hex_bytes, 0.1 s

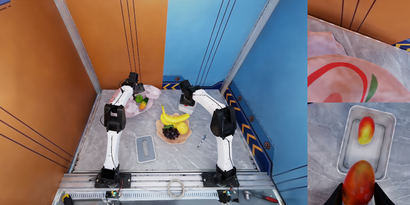R 251 749 636, 16 89 43, 95 -3 -30, 47. L -126 732 750, 9 77 63, 93 -29 22, 80. Camera 876, 0 76 65, 100 0 0

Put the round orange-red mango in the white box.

80D80C89F7EB80C82790380080080080080080028F
